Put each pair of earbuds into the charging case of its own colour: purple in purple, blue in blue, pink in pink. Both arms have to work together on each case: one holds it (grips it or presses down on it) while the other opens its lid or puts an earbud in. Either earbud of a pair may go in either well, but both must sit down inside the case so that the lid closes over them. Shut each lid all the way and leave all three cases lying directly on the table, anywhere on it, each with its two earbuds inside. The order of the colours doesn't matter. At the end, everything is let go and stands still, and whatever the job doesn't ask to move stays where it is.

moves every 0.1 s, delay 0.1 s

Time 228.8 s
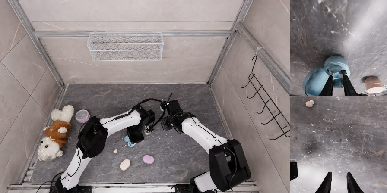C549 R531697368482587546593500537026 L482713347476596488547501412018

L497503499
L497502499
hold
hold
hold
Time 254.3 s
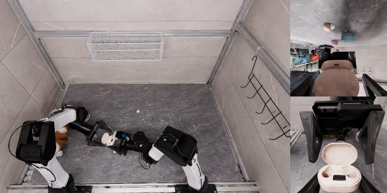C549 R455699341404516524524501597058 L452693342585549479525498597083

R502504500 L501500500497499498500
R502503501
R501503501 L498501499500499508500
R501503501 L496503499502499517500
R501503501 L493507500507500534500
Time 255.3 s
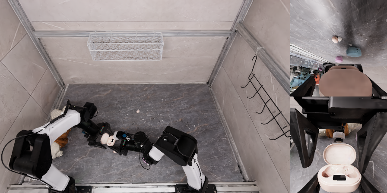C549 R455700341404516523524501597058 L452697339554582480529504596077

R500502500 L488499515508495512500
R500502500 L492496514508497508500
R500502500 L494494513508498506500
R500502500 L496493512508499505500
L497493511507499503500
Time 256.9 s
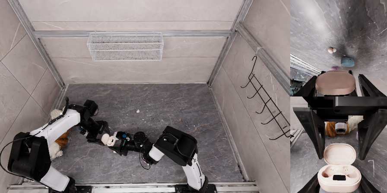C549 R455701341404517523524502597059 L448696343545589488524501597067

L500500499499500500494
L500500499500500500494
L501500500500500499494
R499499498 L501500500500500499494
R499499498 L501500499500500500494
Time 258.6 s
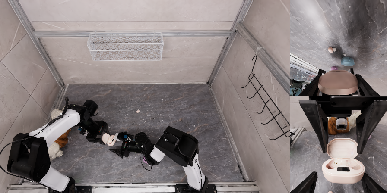C549 R460701339404519523524502597076 L449696343545589489523500597059

R544479491499505493500 L497509506500509505500
R552489486496509483500 L493518517504520512500
R559500483492513475500 L490526528507529519500
R567514482487517466500 L485532534511536523500
R574527481482520460500 L481534535514540525500
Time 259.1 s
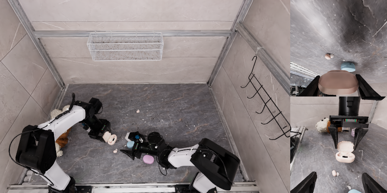C549 R476688334408527529530500595076 L449701348534593486540500592059

R580540478476521455500 L480531528513534521500
R583545476473522452500 L482527524511527517500
R581537475473521455500 L486522518508517511500
R579530473474520459500 L490519513505511508500
R567525476478516467500 L492516509503507506500
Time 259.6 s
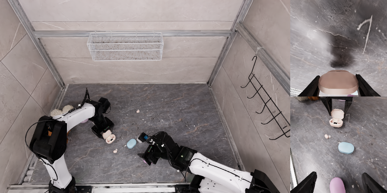C549 R503692327440571537553501585076 L445710356513599490568498574059

R554520480483513474500 L493515504501505505500
R536513487489509483500 L493514501499504505500
R523505494494507490500 L493513500498503505500
R513499499497505494500 L493511500498503505500
R508496502499504497500 L493510500499502504500
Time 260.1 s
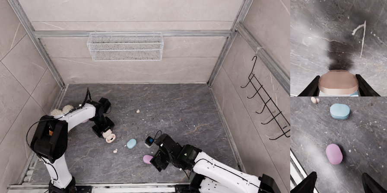C549 R515698321459586529560501580076 L445711357512599491569498572059

R505494503500504498500 L493510500499502504500
R505495503500503498500 L493510500499502504500
R503496503 L494508500499502504500
R503498502 L495506500499501503500
R502500500 L497503500
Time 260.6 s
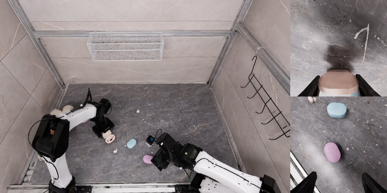C549 R516697322461587530562501579076 L444713357510599491570500571059

hold
hold
hold
hold
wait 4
L500499499499500500514
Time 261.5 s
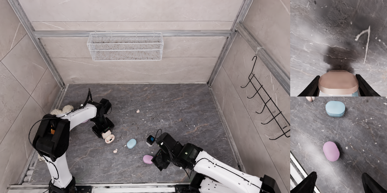C549 R517697322462587530562500578076 L443714357508599491571501571059

L500499499499500500513
L499491500500500500513
L499483501500500500505
L501474498503503503500
L504466498508506505500
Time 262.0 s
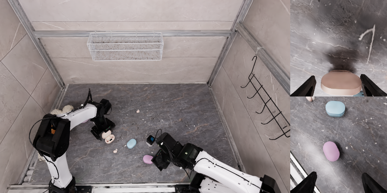C549 R517697322462587530562500578076 L443713356507599489571503571076

L509470490518513511495
L515475482527519516495
L518486475536523520494
L519496478542524521494
L519499485549524518494
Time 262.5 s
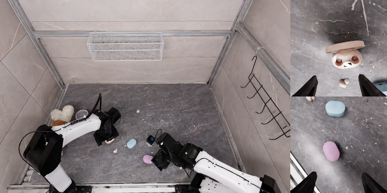C549 R517697322462587530562500578076 L449710341485598513589507546068

L522497492554523514494
L523493499552519507494
L525489504549515501494
L522485512538508495494
L518484515528503493494
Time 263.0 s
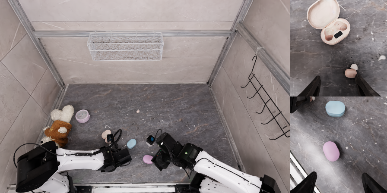C549 R517697322462587530562500578076 L454716331481578560598512516058

L513483516519499492494
L510486512513498494494
L506489509509498495494
L505491507507498496495
L504492506506499496500
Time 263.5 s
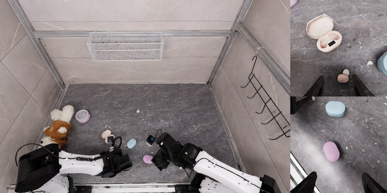C549 R517697322462587530562500578076 L456714334485568572599505516048

L504493505505499497500
L503494504504499497500
L503494503503499498500
L502496502
L502497501
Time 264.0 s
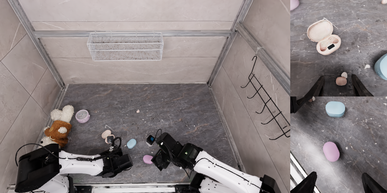C549 R516697322462587530562500578076 L457713335485565574598503517046

L502498501
L502498500
L502498500
L502498500
L502498500
L502498500
L502498500
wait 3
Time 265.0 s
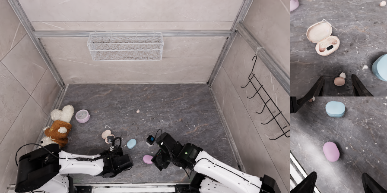C549 R516697322462587530562500578076 L458712335486565575598502517046

hold
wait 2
L500503500
L501505500
L502510499
L502515499500499500500
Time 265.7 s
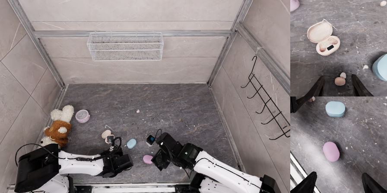C549 R516697322462587530562500578076 L458712335486565575598502517046

L501519499
L500520500
L499516501500499500495
L497514500500499500495
L495512499499499501494
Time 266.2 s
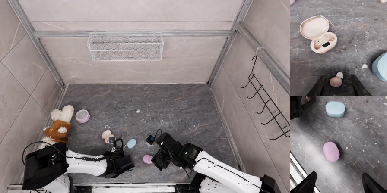C549 R516697322462587530562500578076 L460716336486565575598500518042

L494511499499499502494
L493511499499499503494
L493510498499500503500
L493510499
L494508499
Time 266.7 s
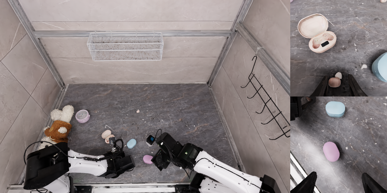C549 R516697322462587530562500578076 L459717335486565575598500518035

L496505499
L499502499
hold
hold
L499501500500500501495
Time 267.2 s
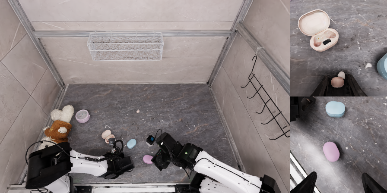C549 R516697322462587530562500578076 L458718335485565575598501518035

L499501500500500501495
L499500500500500501494
L500500500500500500494
L500499500500500500494
L500499500500500500494
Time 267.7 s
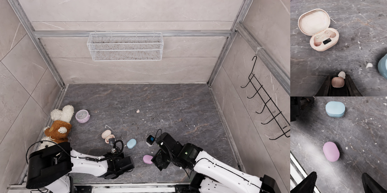C549 R516697322462587530562500578076 L458719335485565574598502518024

L500499500500500500494
L500499500500500500494
L500499500500500500494
L500499500500500500494
L500499500500500500495
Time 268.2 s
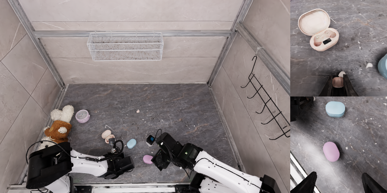C549 R516697322462587530562500578076 L458719335485565574598502518018

L500499500500500500507
L500496501
L500492501498501500500
L499486505490506500500
L499480510482511498500
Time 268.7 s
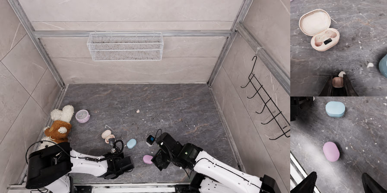C549 R516697322462587530562500578076 L458718335484565574598503518018

L500480517468520499500
L503484519456529501500
L507489518447537506500
L508492512441542509500
L506498504439544513500
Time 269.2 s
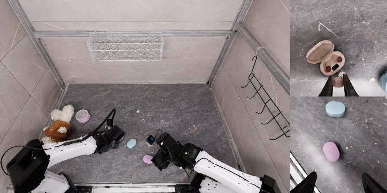C549 R516697322462587530562500578076 L453708349491588546600509501018

L500500498438542516500
L495501490447535516500
L491500486455528514500
L489500480468518509500
L489499480477510505500
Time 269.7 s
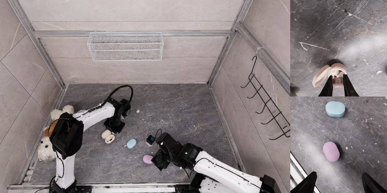C549 R516697322462587530562500578076 L454709359480598495588516455018

L493498483486504502500
L498498488491502499500
L502499492494500498500
L503500494495499497500
L504500494495498497500
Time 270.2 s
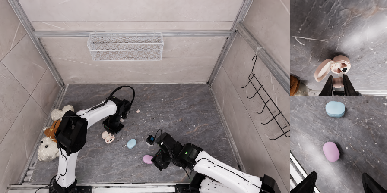C549 R516697322462587530562500578076 L451708356474595485583515446018

L504500494495498497500
L504500496496498498500
L502501497497499499500
L501501498
hold
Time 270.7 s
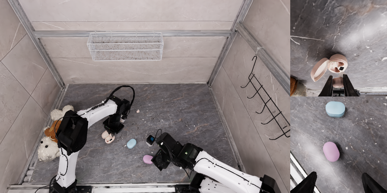C549 R516697322462587530562500578076 L452708354476595482584511447018

hold
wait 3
L499501501500501500500
L498502502501503500500
L497504503501505501500
L496507503501508501500
